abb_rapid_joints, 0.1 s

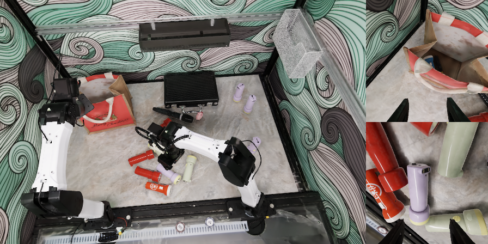R joints 54 115 94 -69 -10 5, 198 24 90, -13 11 -99, 75 -64 -17, 57. L joints 1 87 97 -62 -16 -30, 380 358 302, 60 29 -75, 55 -82 13, 46. Camera -111 -27 979, 50 -2 -87, -7 -100 -2
T_ROB_R: MoveAbsJ [53.8,115.0,94.2,-69.0,-10.4,4.8], vmax, fine, tool0;
T_ROB_R: g_MoveTo 56.7;
T_ROB_L: MoveAbsJ [0.7,86.8,96.5,-61.5,-16.4,-30.2], vmax, fine, tool0;
T_ROB_L: g_MoveTo 46.4;

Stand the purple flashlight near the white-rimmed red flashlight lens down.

T_ROB_R: MoveAbsJ [55.2,117.6,96.9,-73.7,-12.0,5.7], vmax, fine, tool0;
T_ROB_R: g_MoveTo 55.8;
T_ROB_L: g_MoveTo 46.0;
